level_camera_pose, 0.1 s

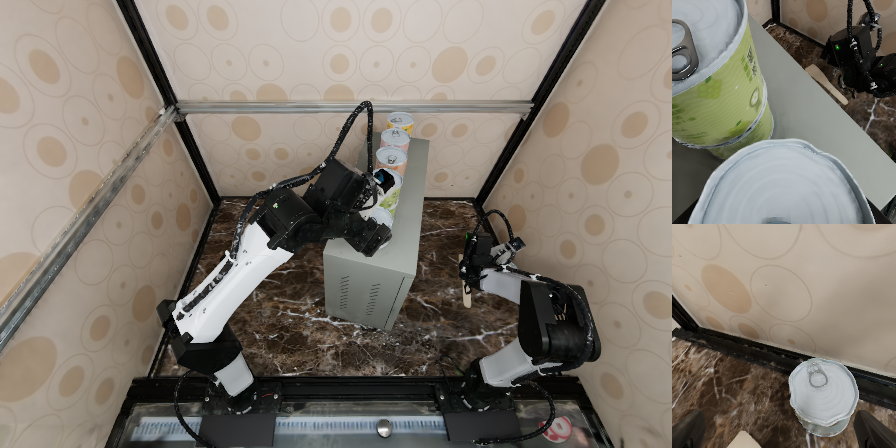R 523 737 493, 79 40 46, 41 22 -89, 91. L 84 455 383, 60 64 48, 62 0 -78, 74. Camera 872, 1 76 65, 100 -1 0
R631684373579540546541522411091 L521614346560564548562500422074

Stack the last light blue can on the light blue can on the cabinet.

R632690370580544541539513409092 L521611346562561550563500422061
